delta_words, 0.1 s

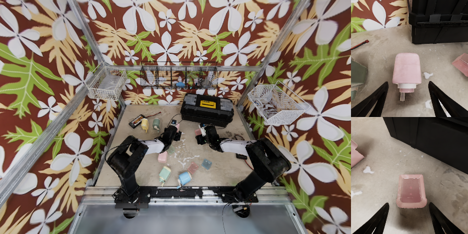R 200 764 421, -23 74 63, 94 0 34, 77. L -8 730 447, 23 58 79, 96 0 -28, 79. Camera 795, 0 78 63, 100 0 0

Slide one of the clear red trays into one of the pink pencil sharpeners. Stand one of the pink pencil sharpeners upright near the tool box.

R left 2 down 4 away 12 tipaway 1 open 1 L right 4 down 9 away 13 cw 1 close 1
